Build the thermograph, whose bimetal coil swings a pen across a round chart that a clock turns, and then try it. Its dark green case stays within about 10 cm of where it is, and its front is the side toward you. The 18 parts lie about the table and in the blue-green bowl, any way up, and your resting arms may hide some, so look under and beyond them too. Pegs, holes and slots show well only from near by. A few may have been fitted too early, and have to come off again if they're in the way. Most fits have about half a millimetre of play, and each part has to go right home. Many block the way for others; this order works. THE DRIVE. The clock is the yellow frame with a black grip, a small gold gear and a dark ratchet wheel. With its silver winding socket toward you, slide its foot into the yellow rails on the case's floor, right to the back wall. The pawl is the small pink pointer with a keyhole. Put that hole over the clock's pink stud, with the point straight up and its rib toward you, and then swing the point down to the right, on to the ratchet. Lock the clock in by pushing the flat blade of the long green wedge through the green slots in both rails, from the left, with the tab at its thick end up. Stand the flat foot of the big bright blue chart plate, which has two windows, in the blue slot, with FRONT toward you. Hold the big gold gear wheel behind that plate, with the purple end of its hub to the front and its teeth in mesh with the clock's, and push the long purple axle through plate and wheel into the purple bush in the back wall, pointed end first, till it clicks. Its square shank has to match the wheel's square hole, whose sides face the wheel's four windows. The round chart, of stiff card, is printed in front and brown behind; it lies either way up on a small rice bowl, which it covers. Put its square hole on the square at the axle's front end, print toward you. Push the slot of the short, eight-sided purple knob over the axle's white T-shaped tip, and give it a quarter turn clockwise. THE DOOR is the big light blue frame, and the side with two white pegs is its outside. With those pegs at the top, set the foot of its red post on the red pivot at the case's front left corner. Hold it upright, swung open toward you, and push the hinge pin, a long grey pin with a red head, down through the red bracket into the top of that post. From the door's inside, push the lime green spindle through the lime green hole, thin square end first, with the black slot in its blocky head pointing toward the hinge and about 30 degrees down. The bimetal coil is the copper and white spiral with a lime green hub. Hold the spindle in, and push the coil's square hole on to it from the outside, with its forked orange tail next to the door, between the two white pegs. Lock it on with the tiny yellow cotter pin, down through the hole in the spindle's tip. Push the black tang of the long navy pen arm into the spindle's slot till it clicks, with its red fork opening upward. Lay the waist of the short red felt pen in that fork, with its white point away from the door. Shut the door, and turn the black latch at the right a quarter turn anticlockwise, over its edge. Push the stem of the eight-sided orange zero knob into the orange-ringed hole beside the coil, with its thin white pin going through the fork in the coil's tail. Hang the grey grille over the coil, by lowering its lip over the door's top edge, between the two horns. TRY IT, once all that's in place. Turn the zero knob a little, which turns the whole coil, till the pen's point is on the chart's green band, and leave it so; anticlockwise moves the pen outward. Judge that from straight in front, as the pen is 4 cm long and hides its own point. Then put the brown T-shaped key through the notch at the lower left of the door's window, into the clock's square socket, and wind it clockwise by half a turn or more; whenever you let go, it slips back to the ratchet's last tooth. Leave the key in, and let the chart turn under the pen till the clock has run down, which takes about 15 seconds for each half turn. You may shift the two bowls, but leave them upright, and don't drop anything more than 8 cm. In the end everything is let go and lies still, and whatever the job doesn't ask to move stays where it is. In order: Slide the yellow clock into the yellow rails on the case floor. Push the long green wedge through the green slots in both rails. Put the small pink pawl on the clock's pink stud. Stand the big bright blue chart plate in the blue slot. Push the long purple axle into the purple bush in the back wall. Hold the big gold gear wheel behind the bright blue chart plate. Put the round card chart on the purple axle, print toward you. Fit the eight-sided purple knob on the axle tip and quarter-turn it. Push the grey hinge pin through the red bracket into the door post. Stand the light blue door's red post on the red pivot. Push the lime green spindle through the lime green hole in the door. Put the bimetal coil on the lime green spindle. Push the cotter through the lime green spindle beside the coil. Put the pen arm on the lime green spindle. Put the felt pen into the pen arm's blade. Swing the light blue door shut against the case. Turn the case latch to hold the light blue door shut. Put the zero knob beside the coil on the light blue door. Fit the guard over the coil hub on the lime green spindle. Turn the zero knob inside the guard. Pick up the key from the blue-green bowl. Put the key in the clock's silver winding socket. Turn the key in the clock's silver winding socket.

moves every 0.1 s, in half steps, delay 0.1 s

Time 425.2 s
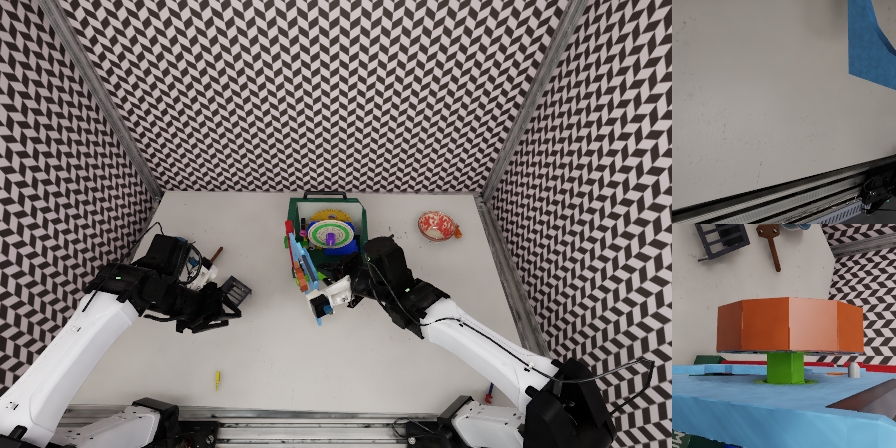C550 R490662350423545546477414546020 L444671325554584512581445521033

L435588453464502550500
L452564460472502538500
L458558457472504535500
L461558455469504532500
